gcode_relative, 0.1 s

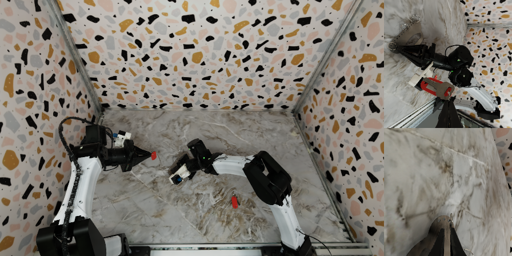R 341 134 22, 9 78 -62, 57 47 67, 8. L 292 218 235, 38 -80 -46, 25 -40 88, 2. Camera -115 75 875, 64 -2 -77, -1 -100 2

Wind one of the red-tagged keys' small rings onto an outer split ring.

T1 G91 G1 X0.2 Y1.1 Z-0.4 A0.0 B0.0 C0.0 S7.1
T2 G91 G1 X0.0 Y0.0 Z0.0 A0.0 B0.0 C0.0 S0.0
